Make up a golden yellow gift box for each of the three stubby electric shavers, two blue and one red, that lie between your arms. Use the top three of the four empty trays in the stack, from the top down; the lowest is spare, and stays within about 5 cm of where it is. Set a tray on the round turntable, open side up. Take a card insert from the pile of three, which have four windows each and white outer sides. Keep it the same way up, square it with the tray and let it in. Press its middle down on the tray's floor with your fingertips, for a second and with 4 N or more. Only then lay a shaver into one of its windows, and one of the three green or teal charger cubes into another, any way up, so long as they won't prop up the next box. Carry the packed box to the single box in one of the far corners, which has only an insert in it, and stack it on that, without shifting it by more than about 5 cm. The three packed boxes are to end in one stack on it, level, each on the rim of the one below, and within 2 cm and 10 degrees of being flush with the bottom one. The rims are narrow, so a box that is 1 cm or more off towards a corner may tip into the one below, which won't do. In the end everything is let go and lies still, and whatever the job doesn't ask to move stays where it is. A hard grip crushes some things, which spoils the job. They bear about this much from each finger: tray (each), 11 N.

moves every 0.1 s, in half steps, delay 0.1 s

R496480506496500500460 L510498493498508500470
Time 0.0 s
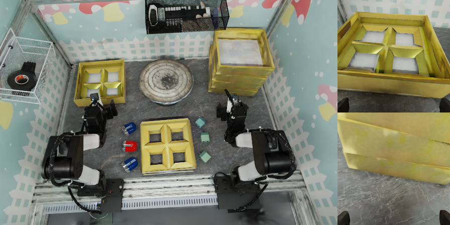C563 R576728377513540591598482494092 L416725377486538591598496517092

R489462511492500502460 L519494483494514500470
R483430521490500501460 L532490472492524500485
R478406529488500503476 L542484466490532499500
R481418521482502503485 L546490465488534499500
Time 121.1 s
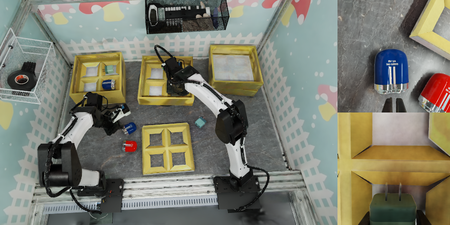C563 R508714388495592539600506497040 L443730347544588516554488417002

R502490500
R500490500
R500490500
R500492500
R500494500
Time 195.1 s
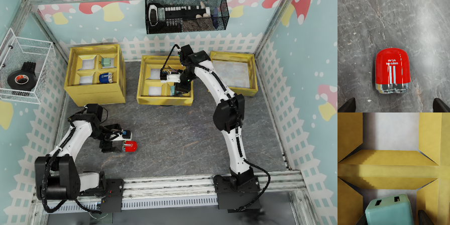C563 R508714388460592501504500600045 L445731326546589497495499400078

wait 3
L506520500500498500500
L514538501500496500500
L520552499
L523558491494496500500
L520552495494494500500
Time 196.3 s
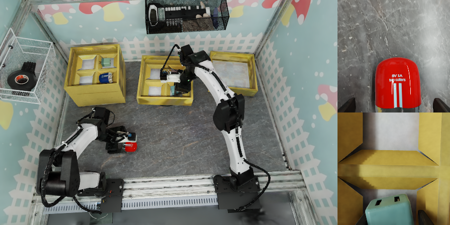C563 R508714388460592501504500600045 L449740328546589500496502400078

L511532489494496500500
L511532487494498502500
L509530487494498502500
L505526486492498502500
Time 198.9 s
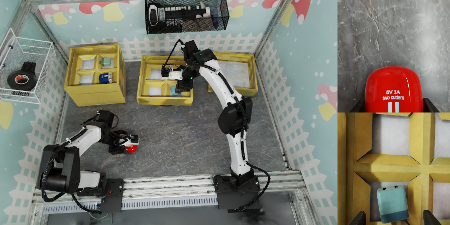C563 R509701386455589511504489599057 L451743325546589497498497400055

R559442482502522504500 L509380543510500499490
R564474472494528502500 L518396539506500498490
R564496462488534499500 L524414536502500498490
R551504479492528500500 L521436525
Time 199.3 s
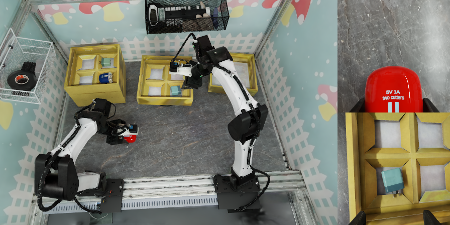C563 R518689380454587519514486598057 L453725333547588503498504400055

R551504489496532500500 L522438533502498500490
R555508489496534498500 L524434538502498498490
R563510482494538498500 L529422550506498498490
R553504489496532498500 L523434544506496498490
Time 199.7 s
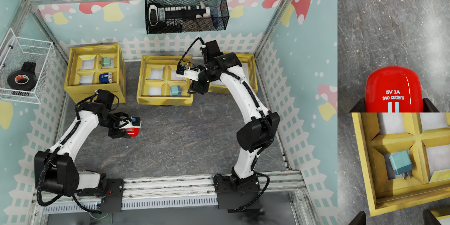C563 R524689376457587522525489596057 L456717337547588502498504400055

R555504491498534498500 L524436542506496498490
R557510489496534498500 L523434544504496498490
R565516480494538498500 L529424552506498498490
R555512487496532498500 L523434547508498498490
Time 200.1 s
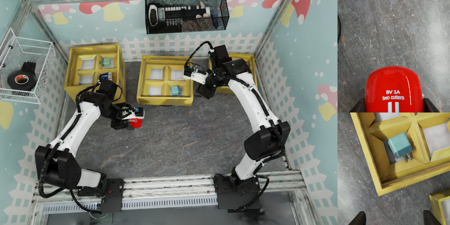C563 R532688371460588526538490592057 L461708344548588505498506400055

R553510487496534500500 L523438544508498498490
R555510487496534500500 L523438545506498500490
R563516480494538500500 L529430558508498500490
R553514487494532498500 L523440549508498498490
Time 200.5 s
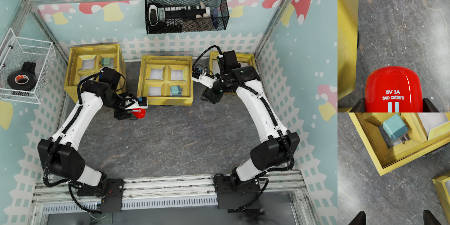C563 R539688366464588530551492586057 L465699352549587508499510400055

R553512485496532498500 L525450552508496498490
R557514483494534498500 L527456556508496498490
R568520474492540500500 L536452572512496497490
R555514483494532500500 L528460560512496497490
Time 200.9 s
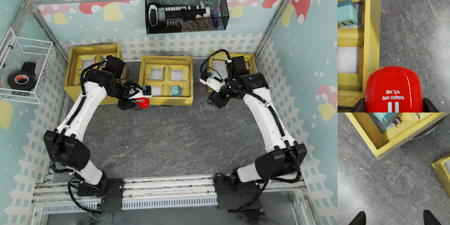C563 R547688361468588534562493578057 L470692360550586511499513401055

R553514481494532500500 L526474564510496499490
R555516477492534500500 L528486572510498499490
R566522470490538499500 L533490590512498499490
R553518477490532497500 L526494572510498499490
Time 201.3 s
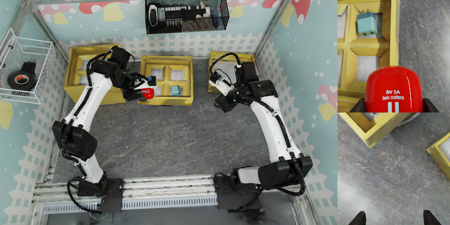C563 R554687357472588538573494568057 L475690370551585513500515401055

R554516473490532499500 L524498572510500499490
R558520471488534499500 L523500576510504501490
R570524462486538499500 L529506590510506501490
R554520471488530499500 L520508565506506500490
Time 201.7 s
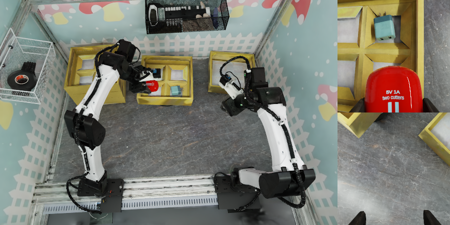C563 R562687353477588541583495556057 L479693382551585514501516401055

R556520465488532501500 L510528539502506502490
R560522464488534501500 L503534518500506504490
R560522464488534501500 L503528516502506502490
R548518469488528501500 L503540516498504504490
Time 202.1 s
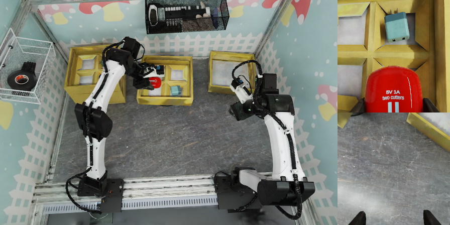C563 R570688347483589543590497543057 L481698387551585512499514401055

R538518476488522501500 L503546514496504506490
R533522482488520501500 L503546514496504506490
R527522484490516501500 L501536512498504506490
R519520489490512501500 L501528510500504504490
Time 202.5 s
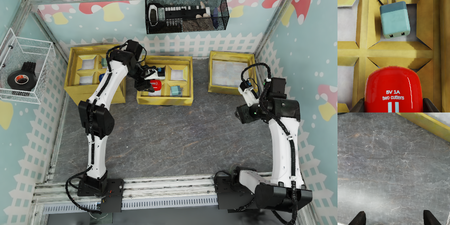C563 R575687344486589543594498534057 L482705388549587507499509400055

R512516495492508500500 L500520508502504504490
R510516499492506500500 L500520508502504504490
R508516498492506500500 L499522510500504504490
R508516498492506500500 L501524510500504504490
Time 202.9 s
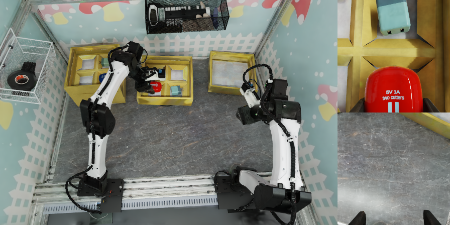C563 R576688343487589543595499532057 L482708388548588505499506400055

R510516499492506500500 L501526510500504506490
R508516498492506500500 L500514508502504504490
R508514500494504500500 L500504508504504502490
R506510502 L500498508506504502490
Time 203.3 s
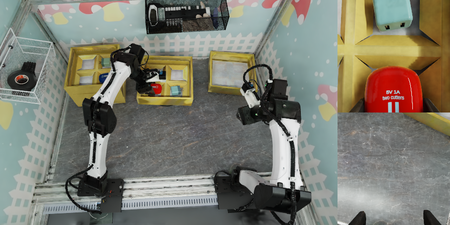C563 R576689343488590541595499530057 L482712388546589502499503400055

R504504502 L500496508506504502490
R502500502 L500496508506504502490
R500500500 L500496508506504500490
L502496508506504500490
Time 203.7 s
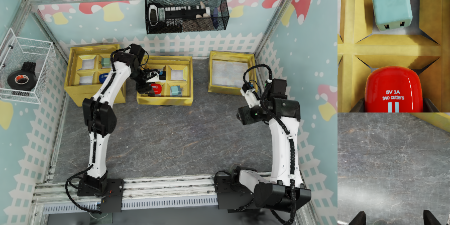C563 R577690343488591540596500529057 L481712388546589502498504400055

L502496508
L502496508
L502498504
hold
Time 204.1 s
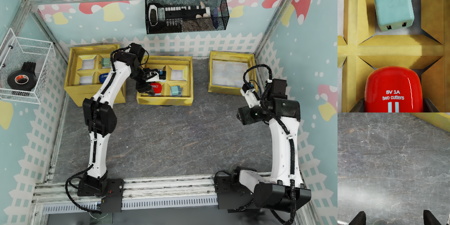C563 R577690343488591540596500529057 L482711389546589504497506400055

hold
hold
L500502500500500500514
L500502500500500500512
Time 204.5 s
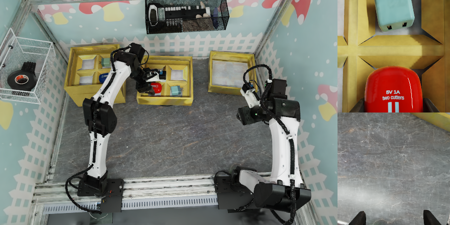C563 R577690343488591540596500529057 L482711389546589504496506400057

L500502500500498500508
hold
hold
hold
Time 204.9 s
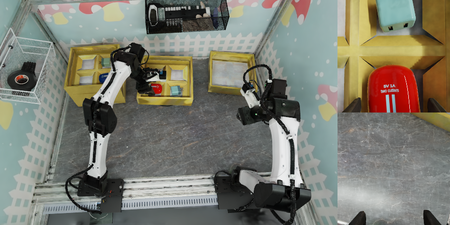C563 R577690343488591540596500529057 L482711390546589504496507400067

L492478498504500498500
L486452497510500495500
L480416497521500489500
L472384496529500486500
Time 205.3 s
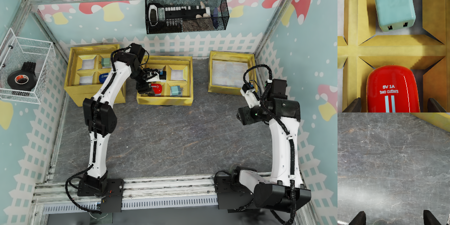C563 R577690343488591540596500529057 L482711389546589504496507400067

L470368472529500484500
L465372450523502483500
L470418428511502487500
L480456429503504488500
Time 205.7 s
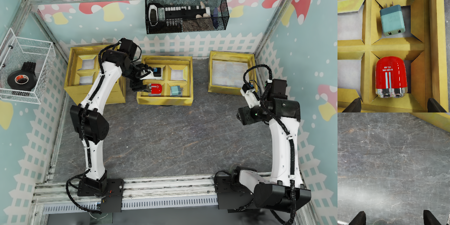C563 R577690343488591540596500529057 L478695384550585515497518402067

L486486437499504490500
L491492455501504490500
L494488466503502490500
L497478482507502490500
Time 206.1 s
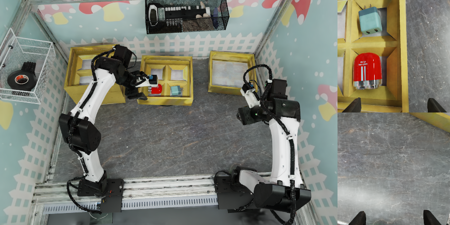C563 R577690343488591540596499529057 L475696373551585510496515401067

L501480490509502491500
L502486494509502491500
L502494492505502490500
L504494492505502490500
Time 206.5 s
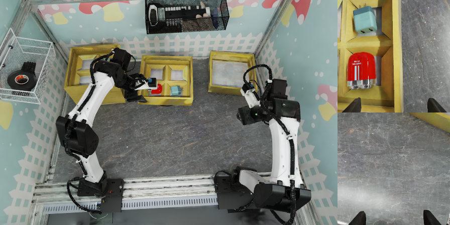C563 R577690343488591540596499529057 L474696371552585511496515401067

L504490492507502490500
L504490492507502490500
L504484494509502491500
L504480496509500491500
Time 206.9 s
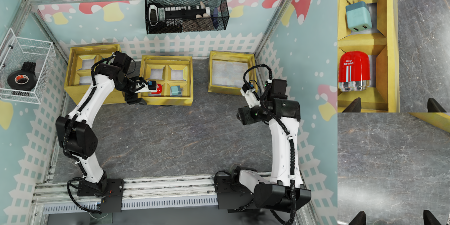C563 R577690343488591540596499529057 L474700370552585511496515401067

L504476498506500492500
L504474498506500492500
L502474500504500492500
L502474500504500492500
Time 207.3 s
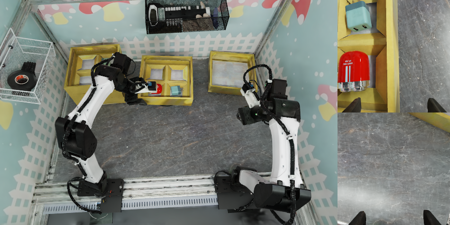C563 R577690343488591540596499529057 L474700370552584511496516401067

L504476498504500492500
L504480498504502494500
L502488500
hold
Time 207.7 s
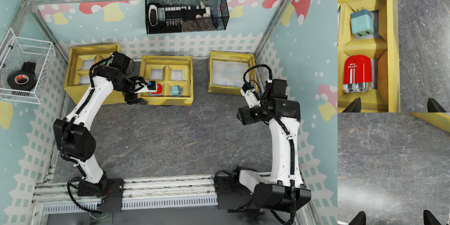C563 R577690343488591540596499529057 L475697369555583513496518402067

hold
hold
L498502504
L498502504
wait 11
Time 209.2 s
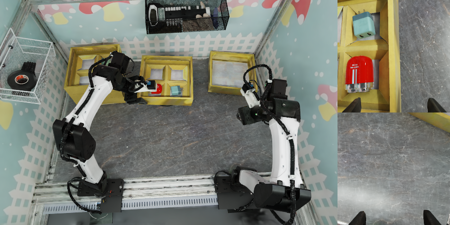C563 R577690343488591540596500529057 L475696370556582513496519402067

hold
L508520504498498500464
L517536509498498500464
L523546511498498500481
L524558507
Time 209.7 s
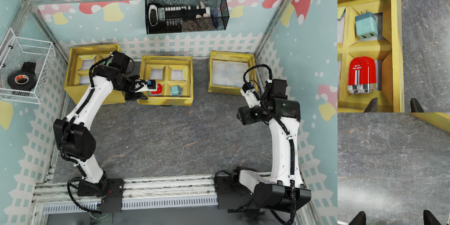C563 R577690343488591540596500529057 L476697371556582514496520402031

L524556503
L526550500
L520534499
L516532497
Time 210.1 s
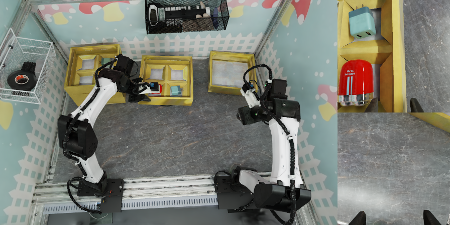C563 R577690343488591540596500529057 L478704373556581514496519402031

L514534495
L514538493
L513532491496498504500
L510530493496498504500
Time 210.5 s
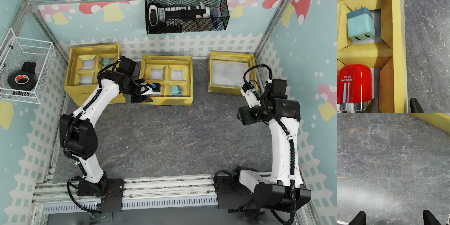C563 R577690343488591540596500529057 L480706373557581514496520402031

L508532493496498504500
L511536491496496506500
L511538491494496506500
L509532491496496506500
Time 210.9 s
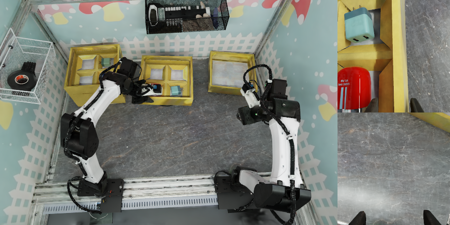C563 R577690343488591540596500529057 L481708373557581514496521402031

L504526492496496506500
L500524492496496506500
L500520492496498506500
L501520490496498506500
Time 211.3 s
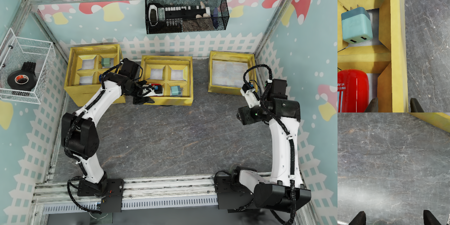C563 R577690343488591540596500529057 L482709373557581515496521402031

L501520490496498506500
L501518490496498504500
L500512494
L500506500
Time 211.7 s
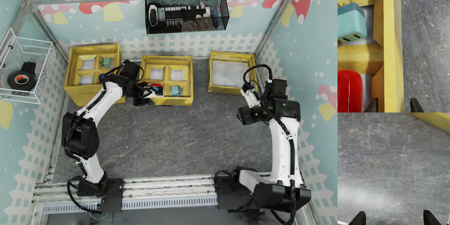C563 R577690343488591540596500529057 L482711372556582513496519402031

hold
hold
hold
hold
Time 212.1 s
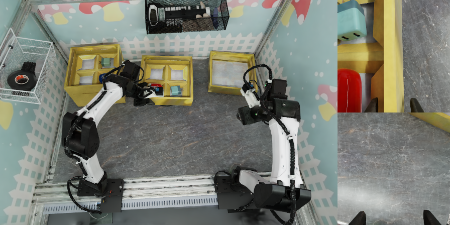C563 R577690343488591540596500529057 L482711372555582514497519402031

L500500498498500500482
L500500498498500500482
L500500498500500500491
hold
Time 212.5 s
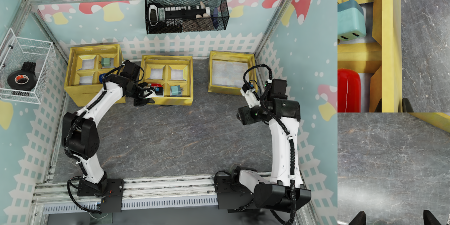C563 R577690343488591540596500529057 L482711372555582514497519402014

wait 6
L500498498504500500500
L500498498508500500500
L498496498512500501500
L498492498514500501500
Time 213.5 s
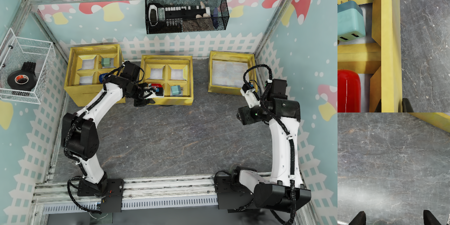C563 R577690343488591540596500529057 L482712372556581515497520402014

L496482500514500503500
L494472500514498503500
L494460500512498503500
L494446502512500503500
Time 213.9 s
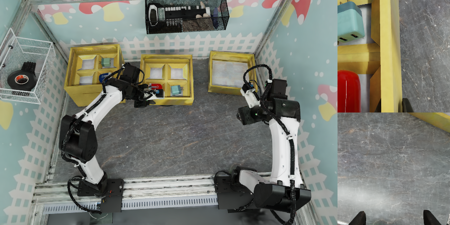C563 R577690343488591540596500529057 L483712371556581518497524403014

L496448504510500501500
L498448506512500499500
L501450510514500497500
L501450510514502497500
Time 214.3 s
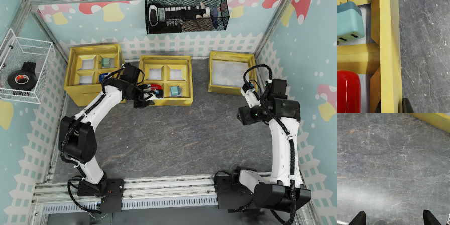C563 R577690343488591540596500529057 L482711370554582517497522403014

L501450510514502497500
L501450510514502497500
L503452512514502497500
L505456512514502495500
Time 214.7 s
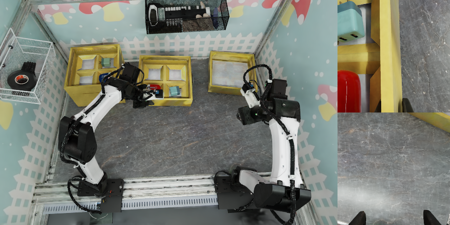C563 R577690343488591540596500529057 L481710370553583517497522403014

L507466512512502495500
L507482508508502494500
L506496506504502496500
L506502506
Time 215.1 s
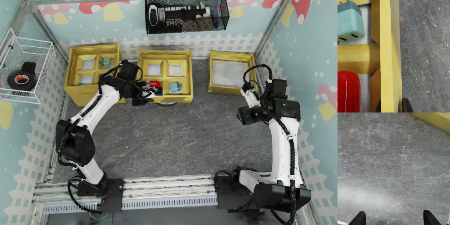C563 R577690343488591540596500529057 L481705371554581521497527404014

L506502506
L506502504
L504504502
L504504500
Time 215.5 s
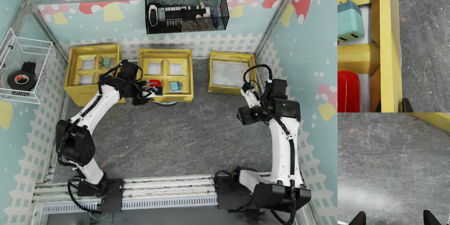C563 R577690343488591540596500529057 L482704372555581523497529404014

L502506498
L502506498
L502506498
L500506498
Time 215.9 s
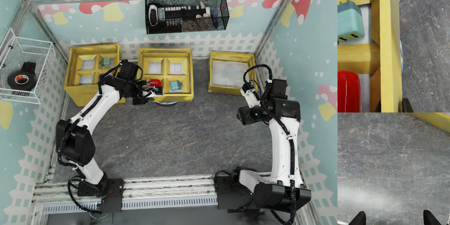C563 R577690343488591540596500529057 L482704372555580523497529404014

L500506498
L500506498
L500506498
L498506498
